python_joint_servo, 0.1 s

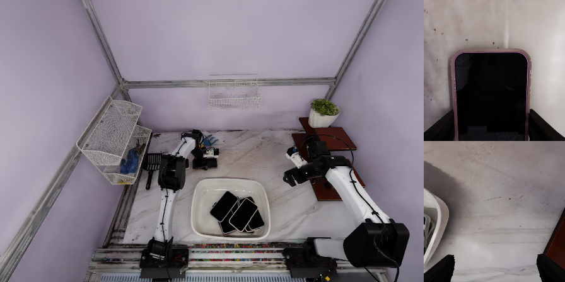R joints -1 76 67 -59 -10 -23, 297 -276 179, 37 17 -91, 42 -91 0, 88. L joints -13 143 122 -62 19 72, 483 143 14, 2 -33 -94, -100 -6 0, 77. Camera -130 83 911, 66 2 -75, 0 -100 -2
right.servo_j([-0.021, 1.325, 1.171, -1.023, -0.181, -0.408])
right.gripper.move(0.088)
left.servo_j([-0.221, 2.497, 2.127, -1.084, 0.328, 1.263])
left.gripper.move(0.077)

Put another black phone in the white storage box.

right.gripper.move(0.089)
left.servo_j([-0.222, 2.489, 2.105, -1.085, 0.331, 1.253])
left.gripper.move(0.035)
